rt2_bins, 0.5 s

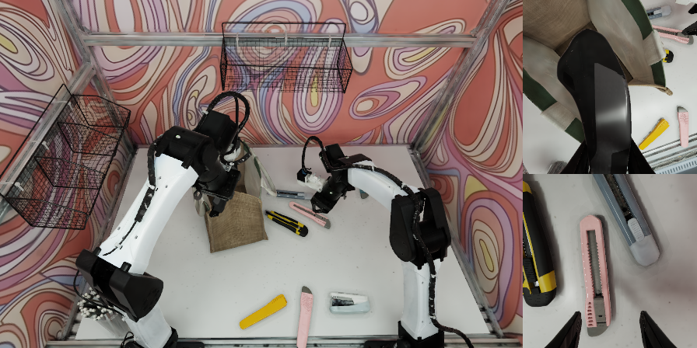R 428 -135 60, 14 21 -97, 80 -60 -1, 55. L 317 150 290, 30 -13 -95, -36 -93 1, 32. Camera -117 60 888, 63 0 -77, 0 -100 0

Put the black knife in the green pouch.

0 127 130 128 129 128 132 101 169 140 122 129 126 125 255
